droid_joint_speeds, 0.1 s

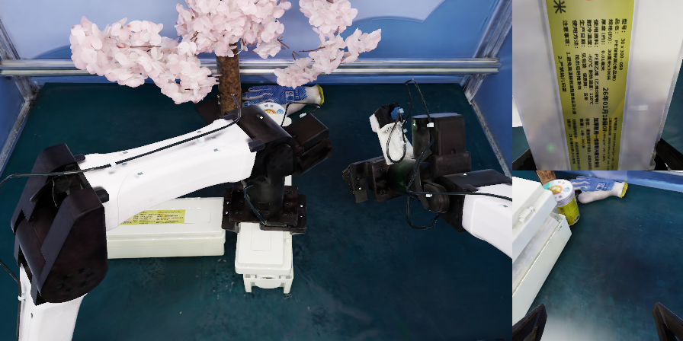R joints 10 72 43 -11 -10 -5, 352 -220 146, 70 28 -66, 33 -94 -4, 96. L joints -53 117 103 -70 -4 -50, 248 -22 118, 10 -3 -99, -7 -100 2, 86. Camera -127 -5 739, 63 -1 -78, -1 -100 0

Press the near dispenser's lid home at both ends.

[-0.34, -0.05, -0.10, 0.11, -0.32, -0.20, 0.00, -0.01, 0.04, -0.02, 0.06, -0.01, 0.00, 0.54]
